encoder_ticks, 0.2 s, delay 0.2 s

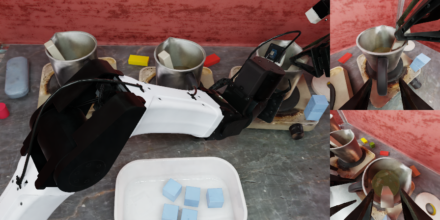R joints -12 101 75 -21 -40 -37, 463 -292 182, 63 51 -58, 65 -76 4, 47. L joints -56 136 100 10 -19 -9, 409 -208 123, 75 -53 -40, -58 -82 0, 48. Camera -85 29 599, 67 -2 -74, 0 -100 2
1916,3198,2896,1806,1598,1624,47,1411,3592,3190,2165,1831,1945,48

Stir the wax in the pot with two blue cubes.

1915,3200,2881,1809,1616,1621,48,1414,3594,3192,2164,1827,1945,48
